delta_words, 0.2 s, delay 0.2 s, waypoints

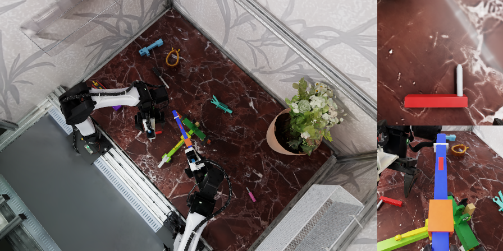R 13 978 110, -32 40 86, 91 -12 40, 14. L -167 1123 233, 10 87 -48, -98 0 -20, 86. Camera 1166, 0 98 21, 100 0 0

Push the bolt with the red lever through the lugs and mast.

R up 1 tipaway 0 close 14 L right 5 down 19 near 5 tipaway 0 open 1
